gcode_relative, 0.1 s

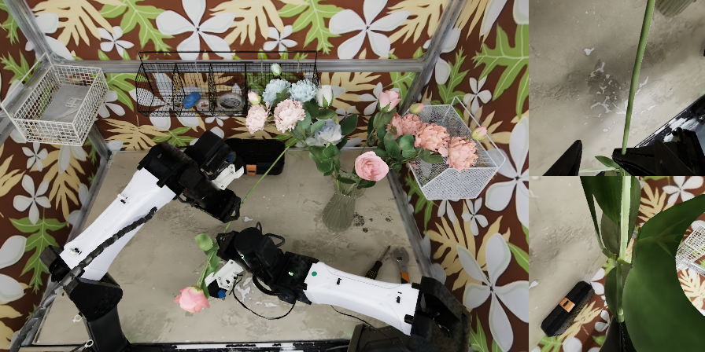R 241 45 225, 63 65 -42, -3 56 82, 2. L 289 31 278, 17 -30 -94, -56 -81 16, 64. Camera -97 -56 899, 62 -1 -78, -2 -100 0

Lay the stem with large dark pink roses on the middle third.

T1 G91 G1 X-0.6 Y0.2 Z0.2 A0.2 B-0.1 C-0.1 S0.0
T2 G91 G1 X1.3 Y-3.1 Z-10.2 A0.0 B0.0 C0.0 S63.6
